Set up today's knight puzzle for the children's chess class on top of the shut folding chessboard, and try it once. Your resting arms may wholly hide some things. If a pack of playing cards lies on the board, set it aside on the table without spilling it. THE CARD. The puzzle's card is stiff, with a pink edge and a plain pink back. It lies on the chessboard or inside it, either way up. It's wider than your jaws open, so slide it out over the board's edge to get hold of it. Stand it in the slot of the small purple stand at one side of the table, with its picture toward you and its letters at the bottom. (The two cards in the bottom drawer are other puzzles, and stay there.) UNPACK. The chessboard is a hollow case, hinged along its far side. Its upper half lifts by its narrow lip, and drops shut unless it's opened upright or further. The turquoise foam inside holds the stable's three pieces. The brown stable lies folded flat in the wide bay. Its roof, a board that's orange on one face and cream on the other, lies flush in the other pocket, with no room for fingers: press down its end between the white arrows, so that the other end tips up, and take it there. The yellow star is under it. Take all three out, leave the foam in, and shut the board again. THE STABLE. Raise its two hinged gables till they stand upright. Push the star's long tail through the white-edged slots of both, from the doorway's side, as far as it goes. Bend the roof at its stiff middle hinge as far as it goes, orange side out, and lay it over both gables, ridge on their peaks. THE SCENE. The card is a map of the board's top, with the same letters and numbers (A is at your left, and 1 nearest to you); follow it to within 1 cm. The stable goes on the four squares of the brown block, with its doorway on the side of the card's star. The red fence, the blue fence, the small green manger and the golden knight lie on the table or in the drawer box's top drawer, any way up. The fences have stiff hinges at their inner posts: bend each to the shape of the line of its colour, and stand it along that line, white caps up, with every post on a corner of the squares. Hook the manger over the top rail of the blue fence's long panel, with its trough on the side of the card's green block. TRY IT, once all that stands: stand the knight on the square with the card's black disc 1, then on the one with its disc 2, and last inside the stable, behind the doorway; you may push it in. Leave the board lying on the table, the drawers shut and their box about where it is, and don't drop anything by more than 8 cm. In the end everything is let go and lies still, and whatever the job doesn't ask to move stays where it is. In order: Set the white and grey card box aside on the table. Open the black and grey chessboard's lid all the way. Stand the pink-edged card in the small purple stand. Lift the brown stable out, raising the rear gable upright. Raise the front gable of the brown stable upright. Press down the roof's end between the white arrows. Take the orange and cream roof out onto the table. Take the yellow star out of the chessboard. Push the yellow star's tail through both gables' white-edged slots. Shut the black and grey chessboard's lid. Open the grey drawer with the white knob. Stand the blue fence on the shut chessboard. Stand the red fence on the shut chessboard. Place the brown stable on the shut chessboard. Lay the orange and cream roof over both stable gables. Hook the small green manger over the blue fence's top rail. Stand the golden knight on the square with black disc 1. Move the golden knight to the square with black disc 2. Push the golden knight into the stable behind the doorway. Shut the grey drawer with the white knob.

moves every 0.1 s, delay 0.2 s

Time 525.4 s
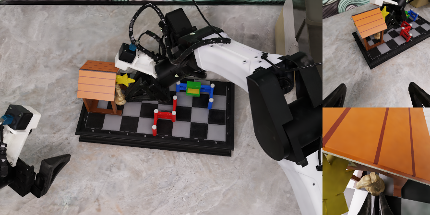C561 R480672353419554480492524597011 L449650315548557567581500442092

R493495501501499506495
R494495501501499506495
R494496501501499506500
R494495501500499506500
R494495501500498506500
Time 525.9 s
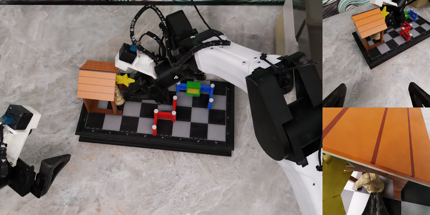C561 R479672354417552480492524597004 L449650315548557567581500442092

R494495501500498506500
R494496501501498505500
R495497501501499505500
R495498501501499504500
R496498500500499504500
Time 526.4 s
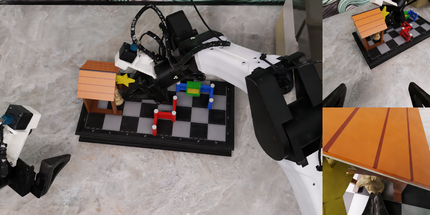C561 R479671354416550480491523597004 L449650315548557567581500442092

R496498500500499503500
R497498500500499503500
R498500500
hold
R499502499
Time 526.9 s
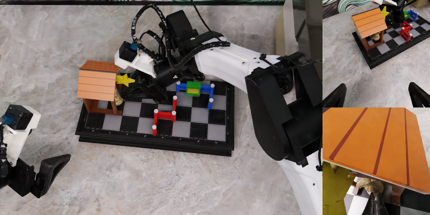C561 R478670354414547480490522597004 L449650315548557567581500442092

R500503500
R500504499
R500504499
R500504499
R502504500
R503504501499500499505
R505504501499500499506
R506504501499500498505
R506505501
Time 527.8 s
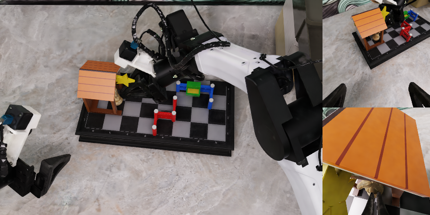C561 R478670354414547480489522597007 L449650315548557567581500442092

R505505500
R504505501
R504506502
R504506502
R503506502
